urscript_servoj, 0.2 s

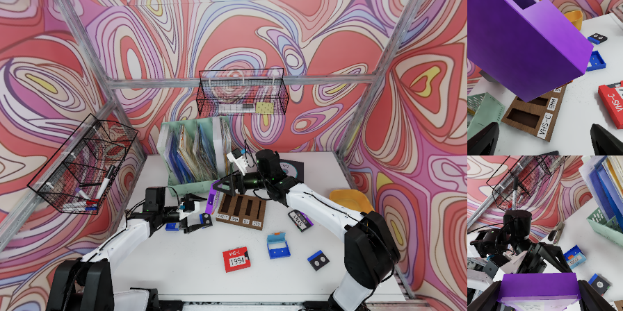R joints 34 99 77 1 -50 24, 327 72 281, 6 97 -22, 75 -19 -64, 70. L joints -3 77 40 -13 64 66, 281 139 167, 25 -91 -33, -94 -14 -32, 89. Camera -89 3 843, 70 3 -71, 1 -100 -3
servoj([0.5927, 1.7361, 1.3427, 0.0165, -0.8782, 0.4275]) # right
rq_move(57) # right
servoj([-0.0453, 1.3401, 0.6994, -0.2243, 1.1164, 1.1439]) # left
rq_move(3) # left

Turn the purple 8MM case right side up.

servoj([0.5424, 1.7818, 1.4575, -0.2647, -0.8634, 0.7630]) # right
rq_move(174) # right
rq_move(0) # left
